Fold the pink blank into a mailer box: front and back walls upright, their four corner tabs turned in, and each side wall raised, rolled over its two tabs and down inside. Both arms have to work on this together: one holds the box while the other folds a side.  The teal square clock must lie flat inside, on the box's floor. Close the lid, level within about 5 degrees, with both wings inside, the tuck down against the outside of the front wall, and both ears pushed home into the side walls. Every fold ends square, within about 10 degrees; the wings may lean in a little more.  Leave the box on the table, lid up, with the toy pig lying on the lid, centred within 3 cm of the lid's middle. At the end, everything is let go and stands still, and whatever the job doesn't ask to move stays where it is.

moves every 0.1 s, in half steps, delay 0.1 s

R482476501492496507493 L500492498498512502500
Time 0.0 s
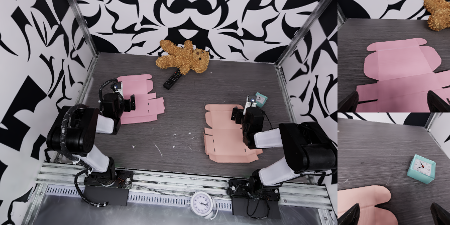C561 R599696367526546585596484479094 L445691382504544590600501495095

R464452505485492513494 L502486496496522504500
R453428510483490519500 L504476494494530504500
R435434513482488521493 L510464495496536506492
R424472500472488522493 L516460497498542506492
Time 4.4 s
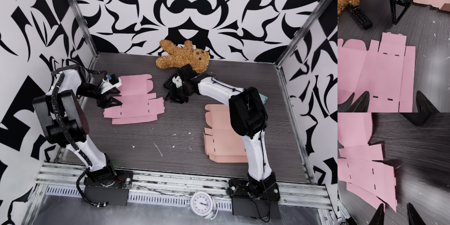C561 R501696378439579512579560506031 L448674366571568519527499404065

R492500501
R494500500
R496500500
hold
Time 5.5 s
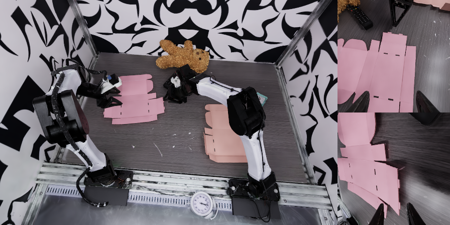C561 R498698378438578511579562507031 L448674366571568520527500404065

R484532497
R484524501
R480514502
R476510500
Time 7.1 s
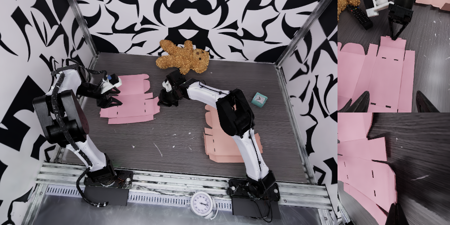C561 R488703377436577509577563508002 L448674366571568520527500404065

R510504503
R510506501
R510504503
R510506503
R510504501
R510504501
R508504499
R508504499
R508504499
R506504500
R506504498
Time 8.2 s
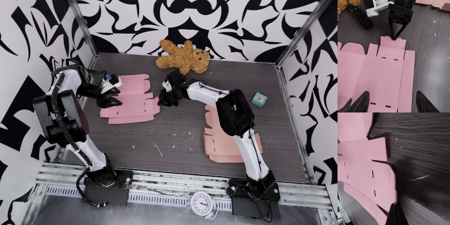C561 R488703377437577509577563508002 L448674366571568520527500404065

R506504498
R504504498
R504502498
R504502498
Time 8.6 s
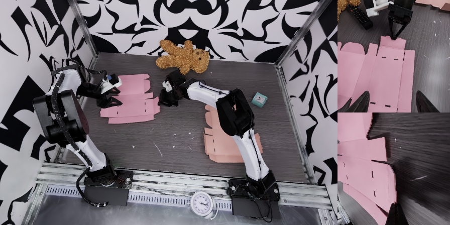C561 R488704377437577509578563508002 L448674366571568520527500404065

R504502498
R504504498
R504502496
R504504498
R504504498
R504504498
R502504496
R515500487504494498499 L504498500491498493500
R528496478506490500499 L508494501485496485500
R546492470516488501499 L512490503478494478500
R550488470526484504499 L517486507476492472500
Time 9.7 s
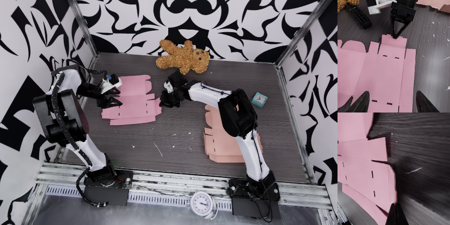C561 R491703374438578510579561510002 L448674366572567518527496404065

R558484478537484507499 L519482507476490470500
R559482486543482511499 L521478506474490468500
R564482491545484513499 L521476506474490468500
R568480497547484512499 L521476506474490468500
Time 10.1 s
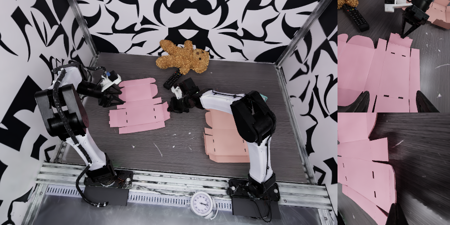C561 R502702366436575517577560522002 L450673367579561513529482406065

R572480499547484512499 L520476504471490466500
R574480498549484510499 L520476504471490466500
R574480498549484512499 L521476506471488466500
R572482497549482512499 L521476506471488466500
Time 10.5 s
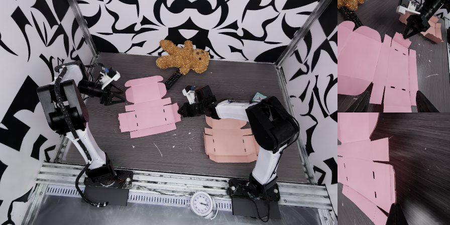C561 R514700363432569526573559534001 L452672367584553510530469410065

R570482497547484512500 L521474506472488468500
R564484497545484511500 L519474509474490468500
R542486501537486507500 L515478507478492474500
R534488499533486508500 L523480506482492477500
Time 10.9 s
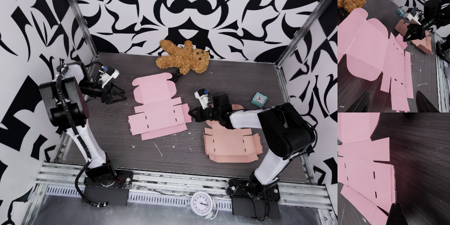C561 R528698360427557537568554550001 L455670368590542508529453417065

R530488500531488508500 L530484504484492479500
R532490498529490508500 L534486501485494481500
R528490500525490506500 L532490500487494483500
R520490500522490504500 L526492502489494485500
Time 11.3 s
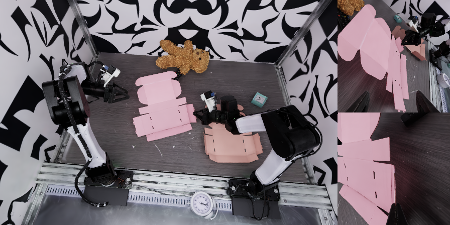C561 R534697359424550542565550558001 L458669368593536507527445421065

R518492501520492504500 L522492504491494487500
R516492499518494505500 L522490504493494486500
R516492499518494505500 L524490504493494486500
R516492499518494505500 L524490502493494486500
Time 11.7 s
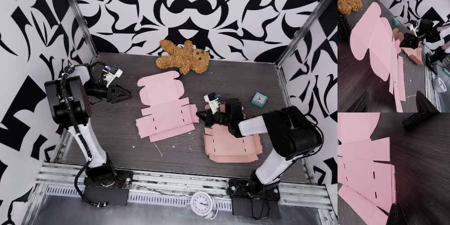C561 R537697359423545544563546563001 L461670367594532507526440424065

R514492501516494505500 L522488504495496488500
R508492501512494505500 L514486505499496492500
R502494504510494503500 L508484505502496494500
R498494504508494503500 L506486504502496494500
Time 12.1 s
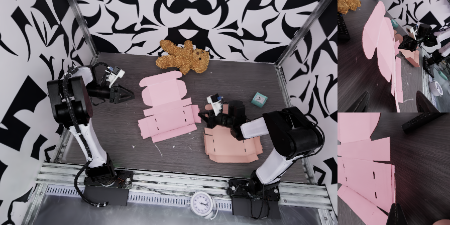C561 R539696358422543546562543565001 L464670367595530506525436427065

R498494506506494504500 L506484502502498494500
R498494506506494504500 L506484502504498494500
R498494506506494504500 L506484502504498496500
R498496506506496504500 L504486500
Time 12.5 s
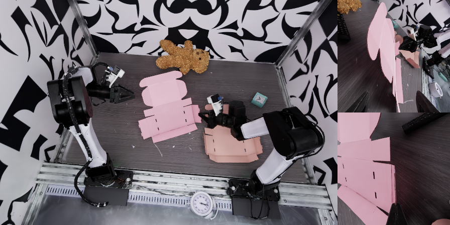C561 R540696358422542546562543566001 L464670368595529507525436427065

R496496506504496504500 L504490500
R496494506 L502494500
R496494504
R496496504
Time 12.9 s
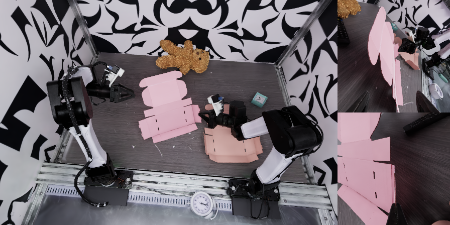C561 R540696358421540546560543567001 L464668368596528508524437426065

R496496504
R496496504
R498496504
R498496502
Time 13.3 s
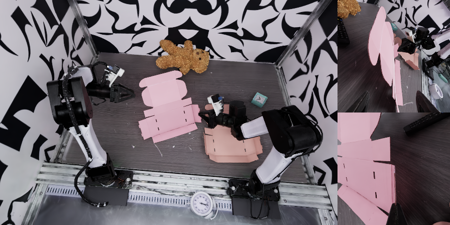C561 R540696358421540546560542568001 L464668368596527508524437426065

R498496502
R498496502
R498496502
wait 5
L514516503490500497493
L529528506479498494493
L539542509471496490493
L539546515469494488500
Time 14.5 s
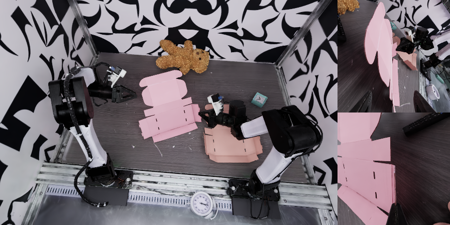C561 R540696359421540546561542568001 L467670367596527506523432431058

L525538518477494490500
L524530522487494493491
L526526520494494494491
L527524518496496496500
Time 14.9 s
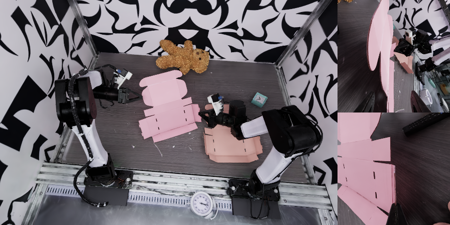C561 R540696359421540546561542568001 L472673367597524504522424438051

L523512518
L518498523508496497494
L516496521508496497494
L513498517508498497500
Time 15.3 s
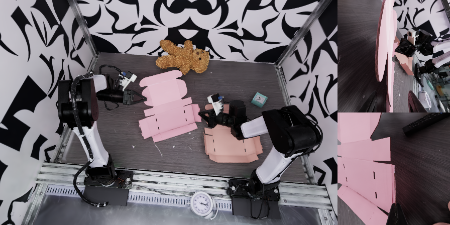C561 R540696359421540546561542567001 L477677367597524504522421443042

L511498517508498497490
L507498516508498497490
L503496514508498497476
L501494514510498497481
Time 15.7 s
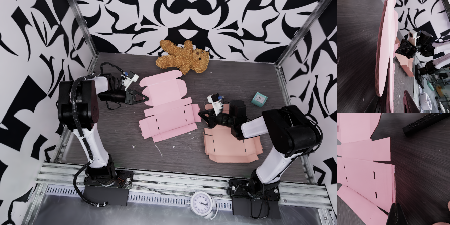C561 R540696359421540546561542567001 L479678368597524504523421443027

L501494512510500497491
L501492510508500497500
L501492510508500497500
L501494510508500497500
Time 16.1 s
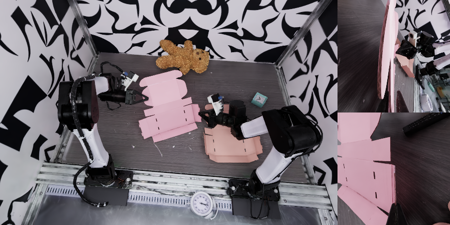C561 R540696359421540546561542567001 L479678368597524505523421443013

L501494508506500500488
L500496506504500500488
L500496504
L500496504
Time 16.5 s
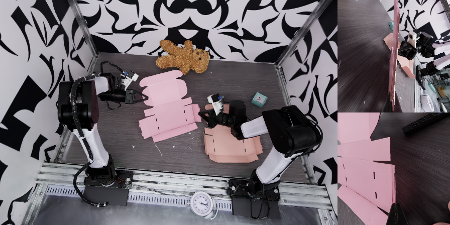C561 R540696359421540546561542567001 L479678369597523506522422442001

L500496504
L500496502
L496496500
L492498499
L492498499
L492500499
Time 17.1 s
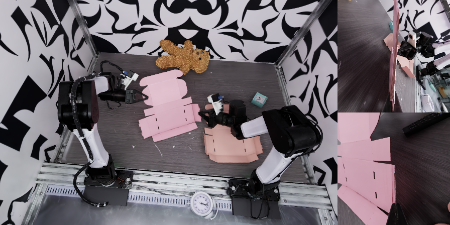C561 R540696359421540546561542567001 L479677369597523505522423441001

L494502498
L496504498
L496506498
L494506498
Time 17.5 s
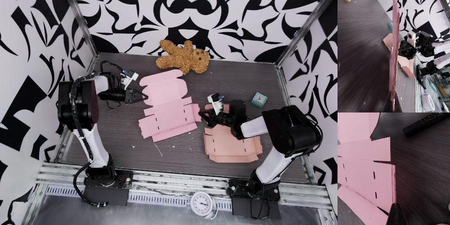C561 R539696359421540546560543567001 L479676369597523505522423440001

L496506498
L496506498
L496506500
L496506500
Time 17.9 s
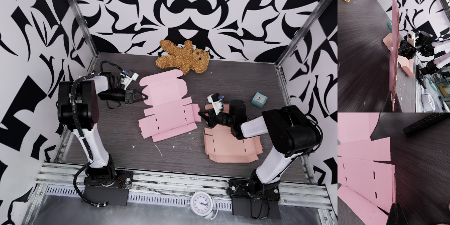C561 R539696359420540546560543568001 L479676369597523505521424439001

L496506500
L496506500
L498506502
R502504500 L498504502
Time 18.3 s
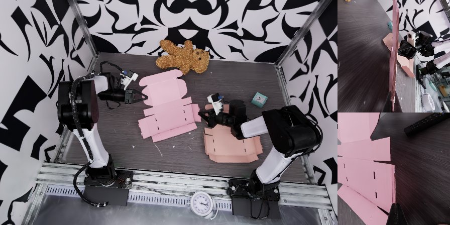C561 R539695359420539545560543568001 L478677369597523505522423439001

R502504500
R502504500
R504504500
R504504500
R501504508487504493500 L500500506512502505500
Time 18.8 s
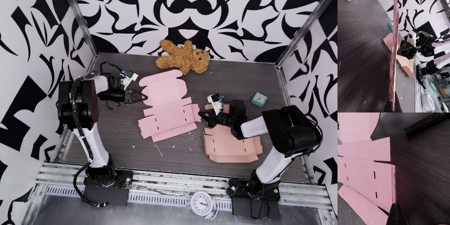C561 R539695359420539545560542568001 L478677369597523505522423440001

R495506514475506490500 L499500514527504508500
R494508521463508487500 L499502518539506513500
R494512523455510485500 L500506520547508516500
R493516519449512486500 L499512518552510518500
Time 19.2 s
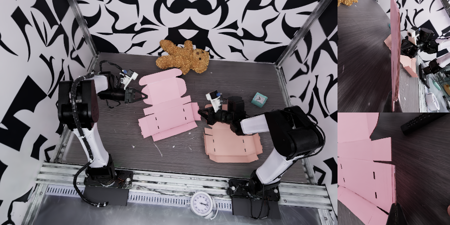C561 R539695361423547543563544564001 L478677370597524506522428434001

R495516516447512488500 L501512516554510520500
R495518514445514490500 L505514512556510520500
R495520514443516490500 L507516508556510520500
R495528512441516490500 L506522500556510520500
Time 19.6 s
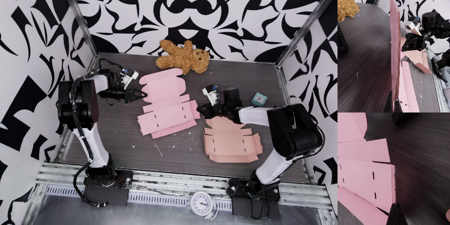C561 R537696365428560535568550553001 L477678374596528509523446419001

R495532512441518490500 L508524493554510520500
R497532510443518490500 L509524491552510518500
R497528508447518492500 L511522489547510516500
R498522506453516493500 L513518489541510515500
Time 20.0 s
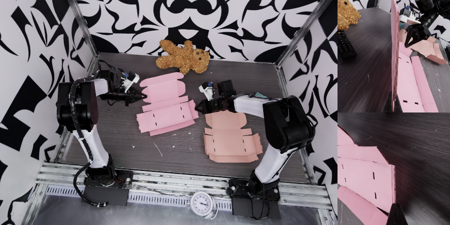C561 R536698367433571523573556539001 L477682374594532513524467408001

R500520506460514495500 L513516487537508513500
R498518506462514497500 L513514487535508513500
R498520506464514497500 L511514485533508512500
R498518506466514497500 L511512489531506512500
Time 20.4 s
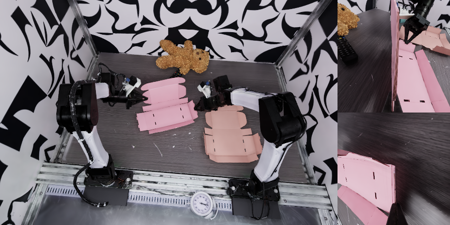C561 R535700368436576514576559528001 L477684373593533515521483404001

R498514502474512498500 L509508489523504510500
R500512500480510500500 L509502491515502509500
R500510500484508501500 L508498493511502507500
R500508502488508501500 L508498493511502507500
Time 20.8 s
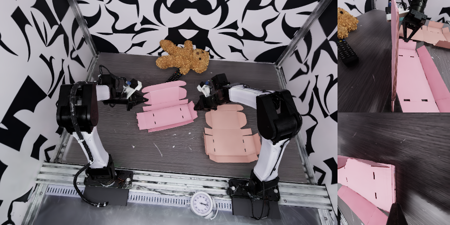C561 R535701368438578510577559522001 L478686373593533516520490403001

R498508502488508501500 L508498493509502507500
R500508502490506501500 L507498491509502507500
R500508502492504501500 L505498492504502506500
R500504502 L504500494
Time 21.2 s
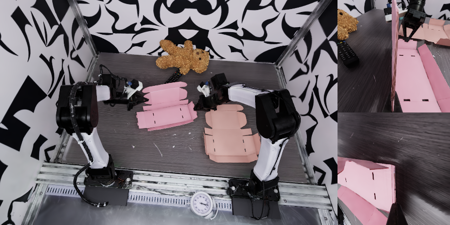C561 R535702368438578508578560517001 L478685372592535516520494402001

L502502496
L502502496
hold
hold
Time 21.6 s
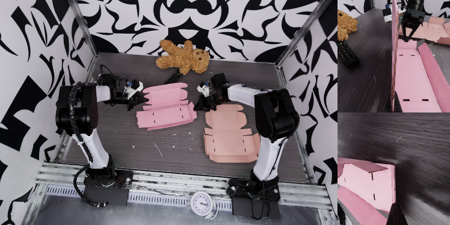C561 R535702368438578507578561516001 L479685372592535517519496402001

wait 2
L500504502484500497500
L499504508469500494500
L497506516457500491500
L496512522449498490500
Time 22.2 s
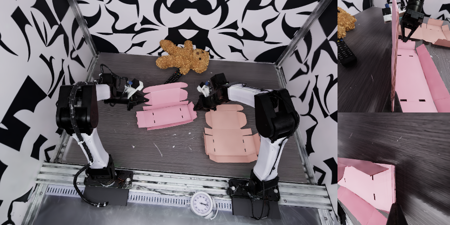C561 R535702368438578507578561515001 L479685372592536514519488403001

L495516518447498486500
L495514514445498486500
L497512512445498484500
L495512512445498484500
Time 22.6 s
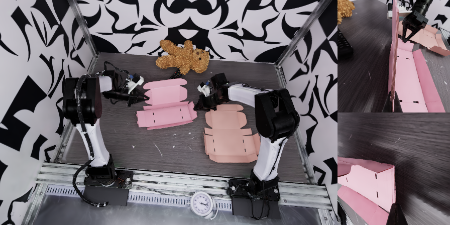C561 R535702369438578507578561515001 L479687375593536506519468407001

L494510504457498485500
L494512504457498485500
L496512504455498487500
L494512506461498489500
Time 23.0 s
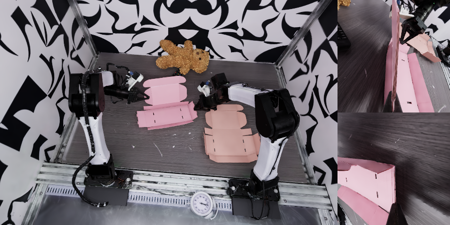C561 R535702369438578507578561515001 L479689378595532498517447417001

L494514506457496487500
L494516506453498488500
L494514504459496489500
L496512500471496490500
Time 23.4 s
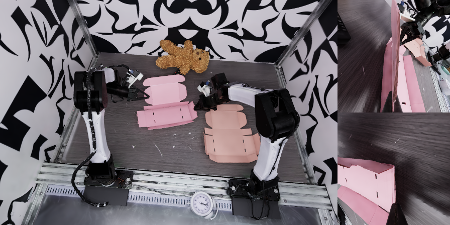C561 R535702369438578507578561516001 L478690379596529493515434426001

L498508496485498493500
L496508498488498495500
L496508502490496495500
L496510502490496497500
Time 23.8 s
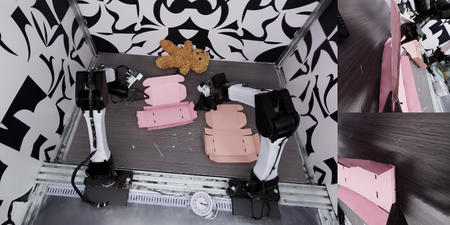C561 R535702369438578507578561516001 L478690379596526491513428432001

L496508502492496497500
L498506504494498496500
L498504504
hold
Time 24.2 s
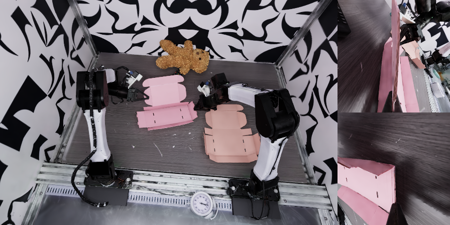C561 R535702369438578507578561516001 L478692379597524491513425435001

hold
hold
hold
L498498506
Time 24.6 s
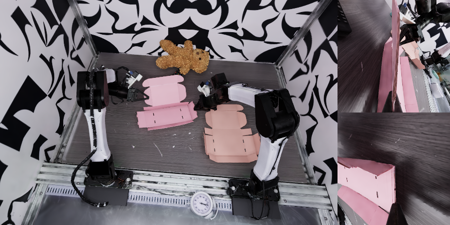C561 R535702369438578507578561516001 L478692379597524491513425436001

L499498512
L499498510
L499500508
L498500504
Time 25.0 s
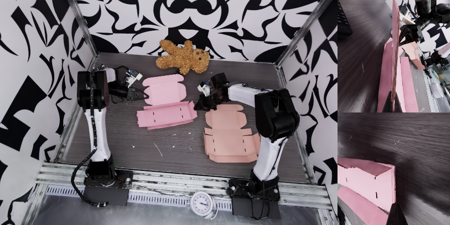C561 R535702369438578508578561515001 L478691380597524491513425436001

L498500504
L498500504
L498500504
L498502504
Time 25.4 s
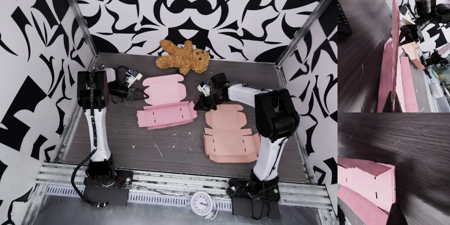C561 R535702369438578508578561515001 L478691380597524491512424436001

L498502504
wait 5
R501500492 L498502504
R501500490 L499502508
R501500490 L498502506
R501500490 L498502504
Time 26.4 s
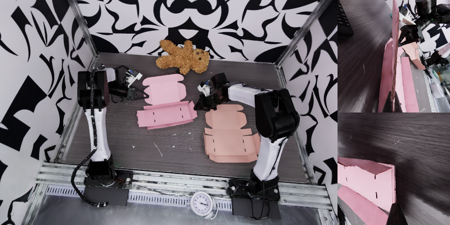C561 R535702369438578508578561515001 L478692381597524491513425435001

R501500490
R501500490
R503500490
R503500492
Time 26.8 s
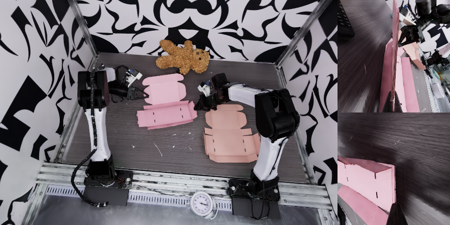C561 R535702369437577508578561515001 L478692381597524491513425435001

R504500494
R504500496
R504500498
R504500498
